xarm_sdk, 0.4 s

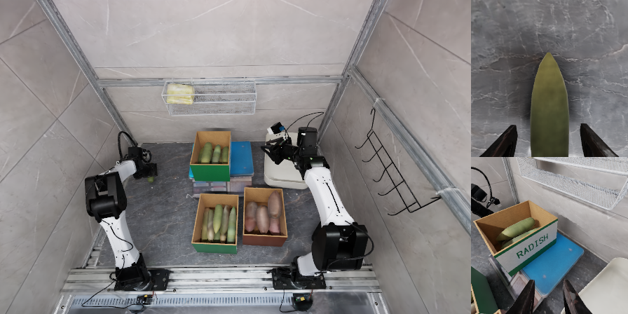R 425 -193 323, 64 67 -37, 72 -69 0, 30. L 503 409 30, 43 8 -90, 19 -98 0, 66. Camera -109 -72 913, 63 1 -78, -1 -100 -2
right.set_servo_cartesian([425.5, -193.5, 323.4, 179.5, -68.3, 46.7])
right.set_gripper_position(275)
left.set_servo_cartesian([503.5, 408.8, 30.2, 179.9, -26.0, 11.2])
left.set_gripper_position(598)

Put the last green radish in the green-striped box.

right.set_servo_cartesian([425.4, -193.5, 323.6, 179.3, -68.4, 46.8])
right.set_gripper_position(273)
left.set_servo_cartesian([518.3, 411.7, 18.3, 179.7, -27.8, 11.2])
left.set_gripper_position(606)
